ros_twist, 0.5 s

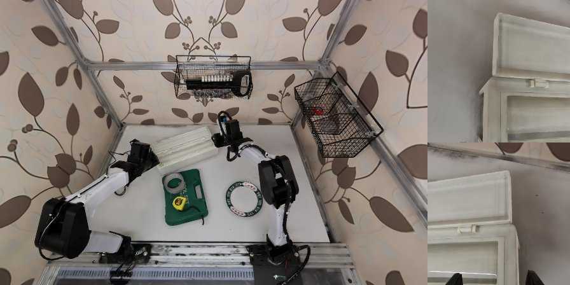R 516 -71 140, 65 49 -58, 42 -87 -26, 43. L 379 245 135, 67 4 -74, 40 -86 32, 42. Camera -111 -70 881, 62 1 -78, 1 -100 -1

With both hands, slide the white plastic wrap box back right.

right_twist: {linear: {x: 0.028, y: 0.013, z: -0.092}, angular: {x: -0.01, y: 0.03, z: 0.00}}
right_gripper: {position: 0.043}
left_twist: {linear: {x: 0.029, y: -0.004, z: -0.091}, angular: {x: 0.00, y: 0.03, z: 0.02}}
left_gripper: {position: 0.041}
